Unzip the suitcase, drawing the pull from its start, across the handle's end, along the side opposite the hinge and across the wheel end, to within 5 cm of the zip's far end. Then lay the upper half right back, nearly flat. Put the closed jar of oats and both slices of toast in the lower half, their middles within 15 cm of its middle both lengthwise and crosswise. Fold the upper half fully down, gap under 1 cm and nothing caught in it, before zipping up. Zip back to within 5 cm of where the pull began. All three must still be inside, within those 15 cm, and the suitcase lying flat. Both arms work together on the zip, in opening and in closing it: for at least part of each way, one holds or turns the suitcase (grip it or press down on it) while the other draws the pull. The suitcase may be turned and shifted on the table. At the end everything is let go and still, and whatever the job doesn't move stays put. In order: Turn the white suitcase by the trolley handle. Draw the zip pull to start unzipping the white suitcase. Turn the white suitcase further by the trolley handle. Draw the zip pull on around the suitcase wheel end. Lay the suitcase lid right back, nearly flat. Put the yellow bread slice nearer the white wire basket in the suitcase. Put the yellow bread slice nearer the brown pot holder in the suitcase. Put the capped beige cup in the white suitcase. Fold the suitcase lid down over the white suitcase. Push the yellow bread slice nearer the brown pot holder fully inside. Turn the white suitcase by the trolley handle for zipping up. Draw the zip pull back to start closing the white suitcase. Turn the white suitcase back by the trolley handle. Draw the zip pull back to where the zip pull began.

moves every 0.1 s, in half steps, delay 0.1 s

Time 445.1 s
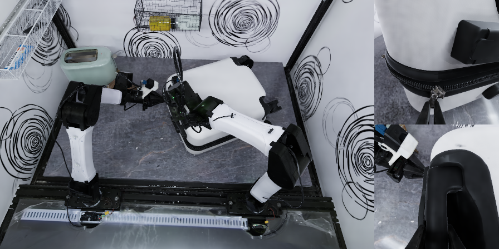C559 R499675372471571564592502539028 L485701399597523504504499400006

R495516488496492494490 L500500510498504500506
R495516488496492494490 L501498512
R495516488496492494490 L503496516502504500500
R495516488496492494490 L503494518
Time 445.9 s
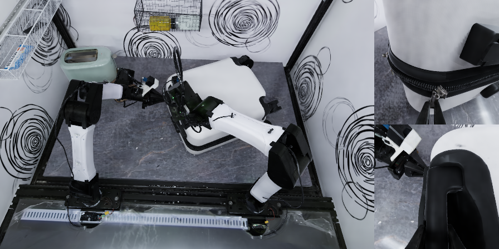C559 R499675372471571564592502539028 L485701401597523498499493400007

R495516488496492494490 L503490522508502502500
R495516488496492494490 L505490524510502500500
R495516488496492494490 L505490524510502500500
R495516488496492494490 L505490524510504500500
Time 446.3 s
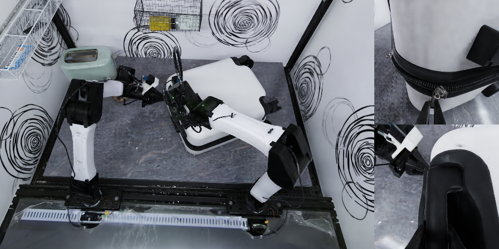C559 R499675372471571564592502539028 L485701402597524496497492400007

R495516488496492494490 L505490524510504500500
R495516488496490494490 L505490524510504500500
R495516488496490494490 L505490522510502500500
R495516486496490494490 L507490522510502500500
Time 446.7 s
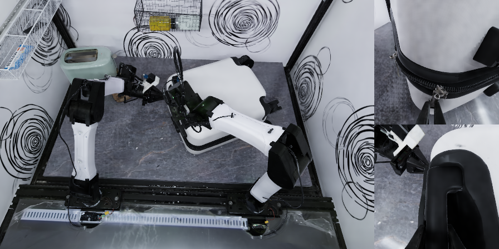C559 R499675373471571564592502539028 L486700403597524493495492400007

R495516486496490494490 L507490522510504500500
R495516486496490494490 L507490524512504499500
R495516486496490494490 L507490524512504499500
R495516486498490492490 L507490520512504499500
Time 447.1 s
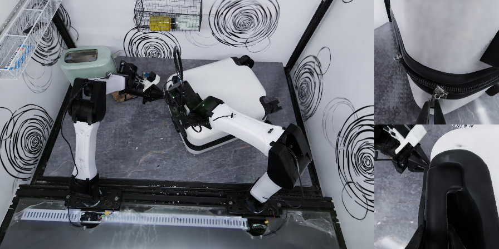C559 R500675373471571564592502539028 L486700405597523491493491401007

R495516486498490492490 L509490522512504499500
R493516486496490494490 L509490522512504499500
R493516486496490494490 L509490522512504499500
R493516486496490494490 L511490523514504499500
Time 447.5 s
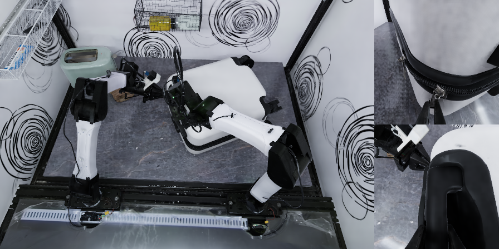C559 R500675373471571564592502539028 L486700406597523489491491401007

R493516486496490494490 L513490525516502497500
R493516486496490494490 L515488527518502497500
R493516486496490494490 L513488525518502497500
R493516486496490494490 L511490523516502499500
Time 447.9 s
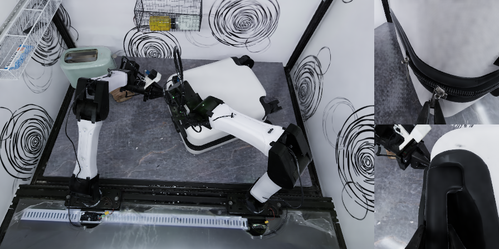C559 R500675373471571564592502539028 L487700408597523488490491401007

R493516486496490494490 L511490520516502499500
R493516486496490494490 L509490518518500499500
R493516486496490494490 L509490516518500499500
R495516486496490494490 L509490516518500499500
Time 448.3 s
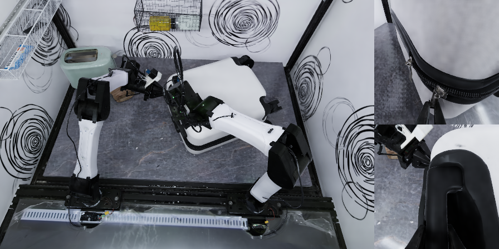C559 R500675373471571564592502539028 L487700408597523488490491401007

R495516486496490494490 L507490514516500499500
R495514486498490492490 L507490512514500499500
R495516486498490492490 L504490510512500499500
R493516486496490494490 L504492506510500500500
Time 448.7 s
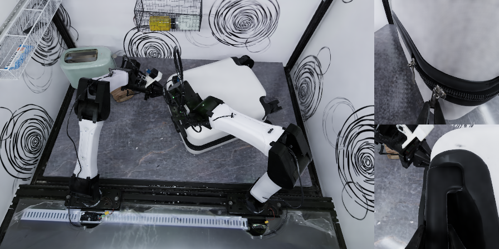C559 R500675373471571564592502539028 L488700410597524489490495401007

R493516486496490494490 L502492504506500498500
R493516486496490494490 L500492502
R493516486496490494490 L500492498
R493516486496490494490 L498492498
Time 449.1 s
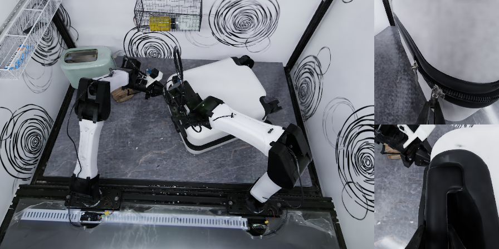C559 R500675373471571564592502539028 L488700411597524490490498401006

R493516486496490494490 L498494496
R493516486496490494490 L498494496
R493516486496490494490 L498494496
R493516486496490494490 L498494496
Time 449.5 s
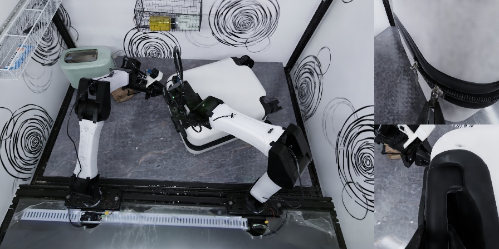C559 R500675373471571564592502539028 L489700411597524490490498401006

R493516486496490494490 L498494496
R495516486496490494490 L498494498
R493516486496490494490 L498494498
R493516486498490494490 L498494498498500500517
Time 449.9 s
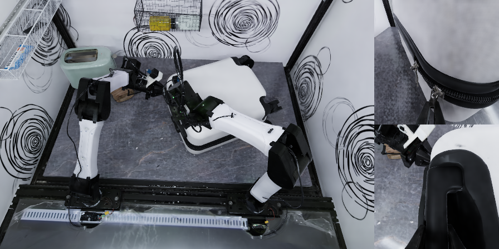C559 R500675373471571564592502539028 L489700411597523490490499401006

R495516486498490492490 L498494498498500500517
R493516486496490494490 L500496496498502500511
R493516486496490494490 L502506496
R493516486496490494490 L502510500
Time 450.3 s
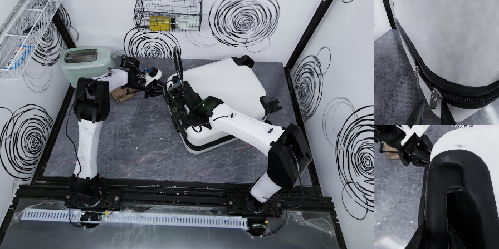C559 R500675373471571564592502539028 L488698410597522490490499401022

R493516486496490494490 L502512502
R493514486496490494490 L504514502
R493516486496490494490 L502520502
R493516486496490494490 L492518500498492502500
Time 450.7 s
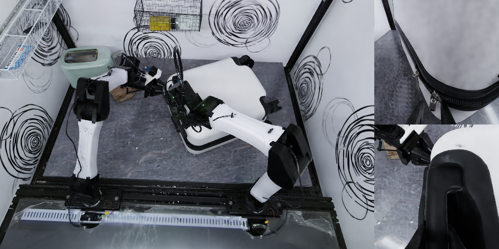C559 R500675373471571564592502539028 L488696410597522490489499401022

R493514486496490494490 L480516499498486502500
R493514486496490494490 L472510495498478504500
R493514486498490494490 L468486504504474504500
R493514486498490494490 L468470508510472504500
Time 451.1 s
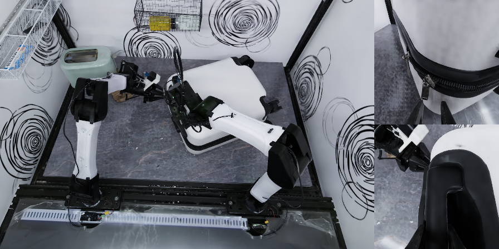C559 R500675373471571564592502539028 L486702407597522492494493400022

R493514486496490494490 L469466512514468503500
R493514486496490494490 L456468506512462503500
R493514486496490494490 L442470501510456506500
R491514488496492494490 L428462495512450505500
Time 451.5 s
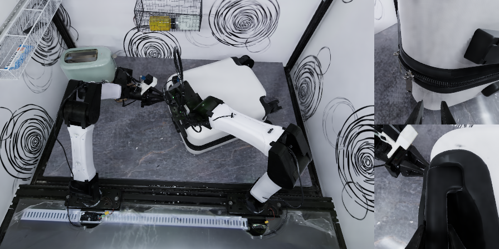C559 R500675373471571564592502539028 L483700401597523502504492400022

R492516490496492492490 L420454494514448507500
R490516490496492492490 L434458505514456505500
R490516490496492492490 L440460509514460505500
R490516492496492494490 L444470505512464503500
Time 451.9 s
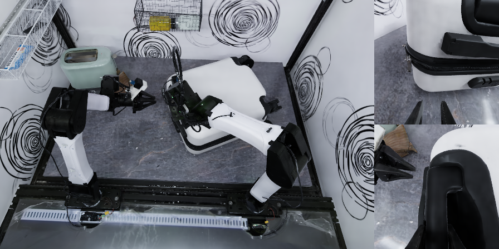C559 R499675373472572564592501539028 L474695396595525520522494403022

R490514492496492494490 L442480495508466504500
R490514492496492494490 L446476499508468504500
R490514492496492494490 L452476504510472504500
R490514492496492494490 L462480508508476504500
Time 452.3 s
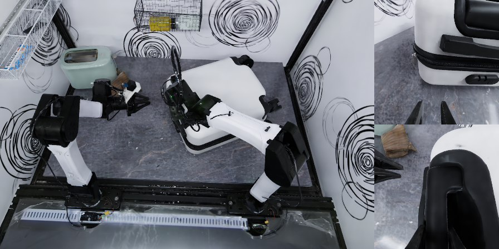C559 R499675373473573563592501539028 L467693392592525531533495406022

R488514495494494494490 L471486511508480504500
R486514499494494492490 L477492515506484502500
R484516501494494492490 L481494515506486502500
R482514501494496492490 L481494515506486502500
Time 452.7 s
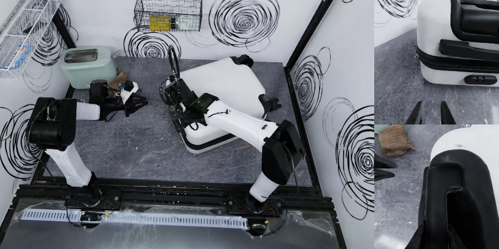C559 R498676374475574562592499538028 L466691392591525534536496407022

R482512501494496494490 L481496513506486504500
R484512503494496494490 L482494511506488504500
R486510501496496496490 L490492510506492502500
R486508501496496496490 L496492506
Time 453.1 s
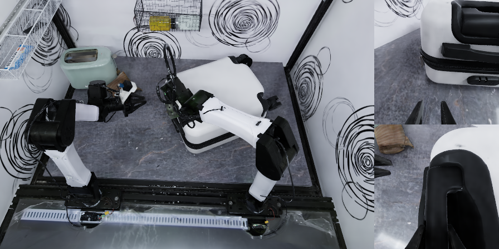C559 R497677375478576561593497538028 L464691393588526539541498409022

R486508501
R488508501
R486508501
R486508501
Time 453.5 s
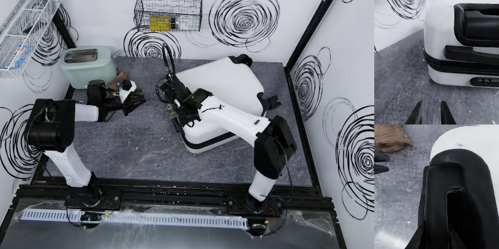C559 R497677375479577560593496538028 L463691394588525541542499409022

R486508501
R486506501
R488508501
R486508501
R486508501
R486506501
R486506501
R486508501
R488508501
R494504500500498500516
R500500500500500500516
R500484500502498500512
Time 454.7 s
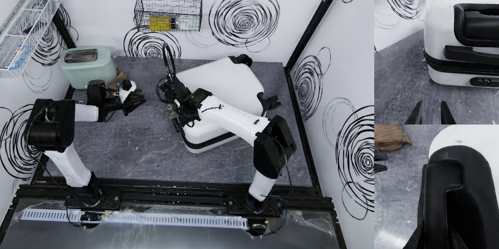C559 R498679375480579558593497536037 L463691394588525541542499409022

R494458500506494500500
R494440496508490498500
R492422496510488498500
R490400498512488499500
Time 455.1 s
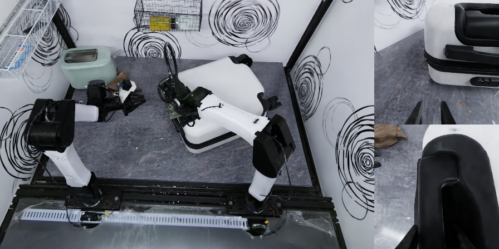C559 R499679374483582555594497533043 L463691394588525541542499409022

R486380503516488503500
R488364491520488507500
R493356476525488511500
R498374466527490513500
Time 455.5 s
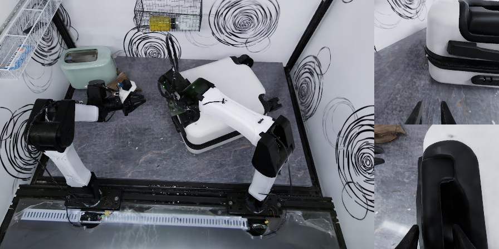C559 R501672371486585551594496533044 L463691393588525541542499409022

R498384462529488517500
R486390465531486521500
R481406471529484521500
R477418481529484519500
